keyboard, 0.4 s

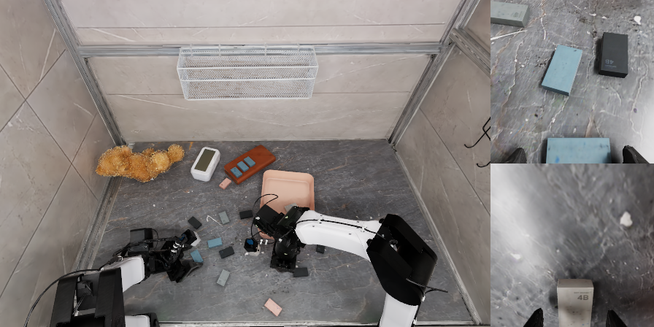R 106 856 337, -2 100 1, 22 0 98, 44. L -167 865 360, 65 64 40, 53 -1 -85, 65. Camera 885, 0 76 65, 100 1 0

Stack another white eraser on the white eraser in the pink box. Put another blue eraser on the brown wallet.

R> r1 L> r1 x1
